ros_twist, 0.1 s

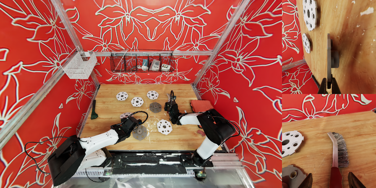R 424 -194 79, 88 -12 -45, -16 -99 -5, 57. L 267 187 83, 78 14 -61, -60 -10 -80, 6. Camera -60 64 791, 64 1 -76, 0 -100 -1

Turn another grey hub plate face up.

right_twist: {linear: {x: 0.000, y: 0.000, z: 0.000}, angular: {x: -0.02, y: 0.01, z: 0.01}}
right_gripper: {position: 0.056}
left_twist: {linear: {x: 0.000, y: 0.000, z: 0.000}, angular: {x: 0.00, y: 0.00, z: 0.00}}
left_gripper: {position: 0.000}
